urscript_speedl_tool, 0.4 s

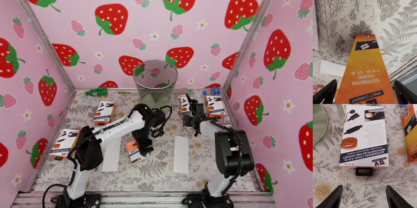R 215 810 544, 2 77 64, 100 0 -3, 71. L -82 756 347, -19 98 -9, 42 0 -91, 95. Camera 885, 0 77 63, 100 0 0

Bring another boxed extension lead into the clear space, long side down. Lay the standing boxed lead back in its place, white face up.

speedl(in_tool([0.000, 0.000, 0.000, 0.00, 0.00, 0.00]), a=5) # right
rq_move(60) # right
speedl(in_tool([-0.016, -0.003, -0.083, 0.05, 0.47, 0.05]), a=5) # left
rq_move(2) # left
